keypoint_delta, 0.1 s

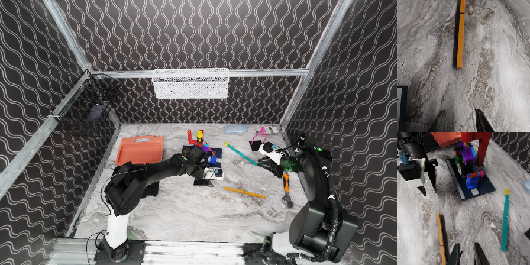R 253 646 384, -69 60 41, 47 -5 88, 16. L 43 801 370, 62 78 -8, -19 5 -98, 34. Camera 870, -2 75 66, 100 3 0

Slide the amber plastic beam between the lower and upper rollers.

R499500492504502502500502494 L531503495473514488476520497
